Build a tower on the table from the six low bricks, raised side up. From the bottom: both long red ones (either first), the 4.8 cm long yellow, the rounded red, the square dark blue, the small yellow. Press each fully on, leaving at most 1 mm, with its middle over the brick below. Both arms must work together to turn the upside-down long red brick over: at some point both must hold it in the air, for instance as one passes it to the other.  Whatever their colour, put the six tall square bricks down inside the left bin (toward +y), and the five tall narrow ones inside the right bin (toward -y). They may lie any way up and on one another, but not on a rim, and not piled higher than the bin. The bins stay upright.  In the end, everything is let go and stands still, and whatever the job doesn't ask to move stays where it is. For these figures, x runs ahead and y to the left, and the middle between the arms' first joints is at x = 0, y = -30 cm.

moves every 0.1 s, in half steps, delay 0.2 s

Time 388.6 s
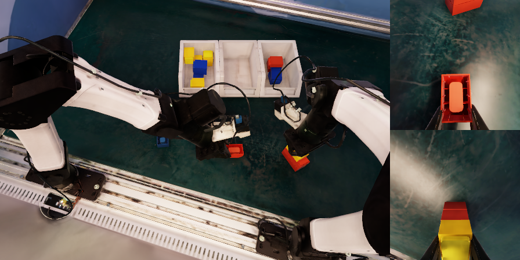C564 R562661313500600499588501547031 L517664315564576491508482402031

L468456503448470503490
R500500500500498500518 L470456504447470504490
R500500500500498500518 L468456503447470504490
R500500500500500500516 L469456501446472506490
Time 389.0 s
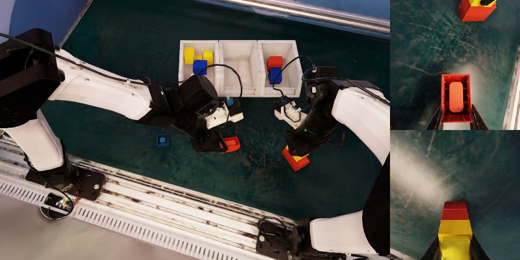C564 R562661313500600499588501547031 L514659317566573484522460411031

L468456500446472506490
R499486490 L466456499446474506490
R499470486493500501500 L466456499447474509490
R488442489500498504511 L466458499447474509490
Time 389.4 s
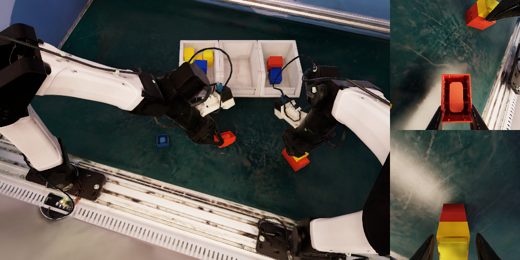C564 R562661314500600500588500547047 L510655319567570476536441428031

R480416495508496507511 L467460497448476510490
R480426495508496507506 L475464495459482507490
R458452492515490513500 L475462495459482507490
R435480488522484522500 L474458497457480507490
